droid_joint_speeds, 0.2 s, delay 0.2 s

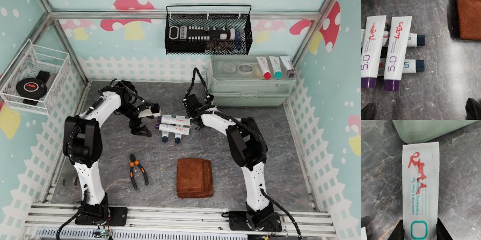R joints 31 123 89 -33 28 48, 457 -118 56, 54 -23 -81, -38 -93 1, 31. L joints -10 114 92 -66 39 79, 366 139 124, -6 -60 -80, -100 0 8, 93. Camera -167 -17 970, 56 2 -83, 3 -100 0

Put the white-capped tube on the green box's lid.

[0.00, -0.01, 0.00, -0.01, 0.00, 0.00, 0.78, 0.00, 0.00, 0.00, 0.00, 0.00, 0.00, 0.00]
